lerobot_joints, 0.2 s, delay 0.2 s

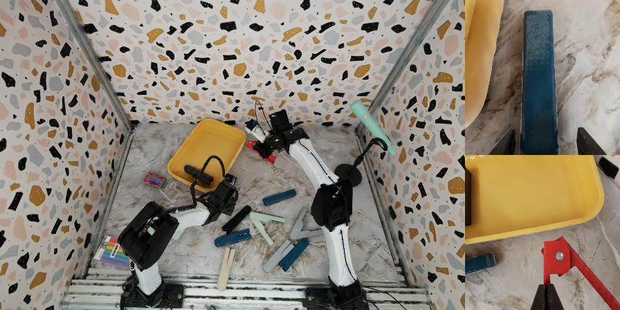R joints 21 136 128 -50 -22 -28, 527 -45 158, 36 52 -77, 82 -58 -1, 2. L joints -38 105 52 -2 -12 -15, 349 74 32, 57 -19 -80, -32 -95 -1, 49. Camera -90 33 986, 57 2 -82, 2 -100 -1
{"right_j1.pos": 20.6, "right_j2.pos": 135.7, "right_j3.pos": 128.5, "right_j4.pos": -49.6, "right_j5.pos": -21.8, "right_j6.pos": -27.5, "right_grip.pos": 2, "left_j1.pos": -37.8, "left_j2.pos": 105.1, "left_j3.pos": 52.1, "left_j4.pos": -2.3, "left_j5.pos": -11.6, "left_j6.pos": -15.3, "left_grip.pos": 52}

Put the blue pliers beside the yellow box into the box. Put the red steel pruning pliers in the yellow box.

{"right_j1.pos": 20.6, "right_j2.pos": 135.7, "right_j3.pos": 128.5, "right_j4.pos": -49.6, "right_j5.pos": -21.8, "right_j6.pos": -27.5, "right_grip.pos": 0, "left_j1.pos": -37.2, "left_j2.pos": 106.8, "left_j3.pos": 53.6, "left_j4.pos": -1.8, "left_j5.pos": -10.8, "left_j6.pos": -14.4, "left_grip.pos": 5}
